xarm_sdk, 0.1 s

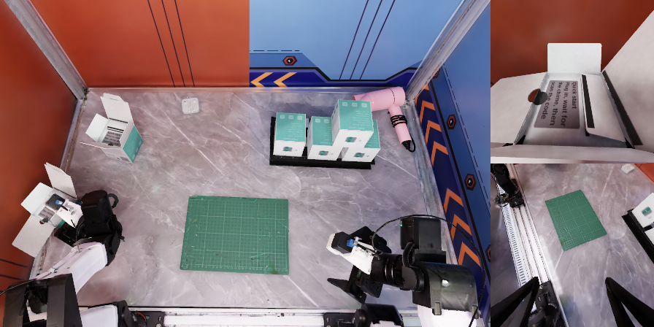R 133 -214 210, 27 58 -77, 91 -42 0, 93. L 270 481 85, 35 85 -40, 91 -41 -8, 81. Camera 6 -14 950, 44 1 -90, 1 -100 -1
right.set_servo_cartesian([132.9, -213.8, 209.9, -180.0, -39.8, 65.2])
right.set_gripper_position(842)
left.set_servo_cartesian([270.5, 480.8, 84.8, -169.3, -66.2, 56.2])
left.set_gripper_position(736)

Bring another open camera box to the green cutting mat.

right.set_servo_cartesian([132.9, -213.8, 209.8, -180.0, -39.8, 65.2])
right.set_gripper_position(850)
left.set_servo_cartesian([273.8, 481.7, 102.1, -176.7, -69.4, 64.5])
left.set_gripper_position(678)
